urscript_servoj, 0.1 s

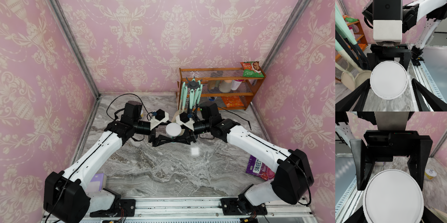R joints 33 85 65 -16 -55 -31, 249 22 247, -6 94 -34, 100 6 -2, 62. L joints -23 75 63 -26 59 32, 246 41 274, 3 -95 -32, -100 -5 3, 85. Camera -121 60 857, 63 -1 -77, -1 -100 1
servoj([0.5800, 1.4901, 1.1391, -0.2806, -0.9621, -0.5440]) # right
rq_move(85) # right
servoj([-0.4008, 1.3039, 1.0926, -0.4607, 1.0244, 0.5639]) # left
rq_move(22) # left

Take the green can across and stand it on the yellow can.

rq_move(114) # right
servoj([-0.4208, 1.3105, 1.0933, -0.4064, 0.9963, 0.5183]) # left
